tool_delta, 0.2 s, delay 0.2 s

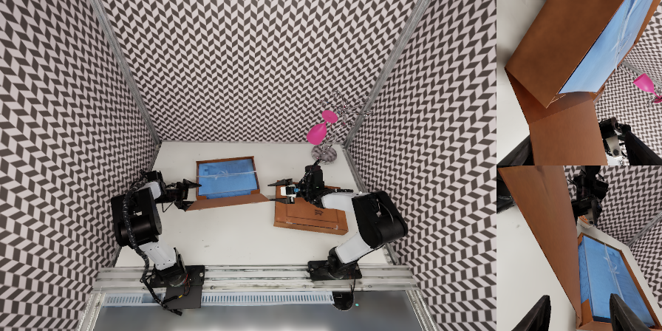R 111 730 449, -98 18 2, -8 -50 86, 53. L -213 791 474, 77 51 38, 19 -75 63, 80. Camera 889, 1 78 63, 100 -2 0

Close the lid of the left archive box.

R508500499500503497500 L502509500496499501501
